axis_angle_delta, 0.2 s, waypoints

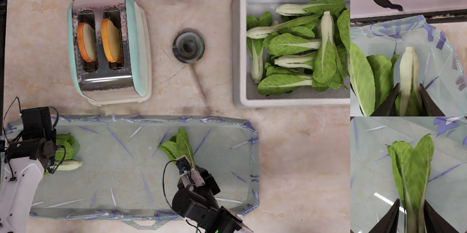R 242 -7 17, 48 27 -84, 49 -87 0, 45. L 320 421 19, 0 42 -91, 100 -4 -2, 40. Camera 366 10 953, 4 3 -100, 0 -100 -3

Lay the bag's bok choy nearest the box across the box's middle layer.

right position: -0.6 -0.9 -0.3; rotation: -0.71 0.65 0.27 3.6; gripper: 3.5
left position: -0.6 0.1 -0.4; rotation: -0.30 0.95 0.00 2.0; gripper: 3.1
